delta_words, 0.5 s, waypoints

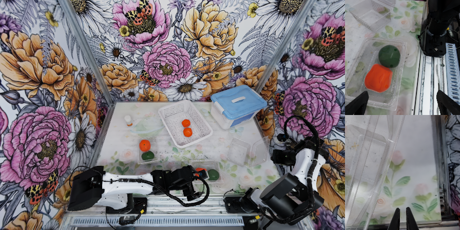R 531 734 312, -2 93 36, 99 7 -14, 9. L 129 761 201, 77 61 17, 21 1 -98, 93. Camera 891, 0 77 64, 100 0 0

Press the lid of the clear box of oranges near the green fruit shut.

R left 8 down 2 away 3 tipaway 2 ccw 1 tipleft 1 close 1 L right 0 open 1
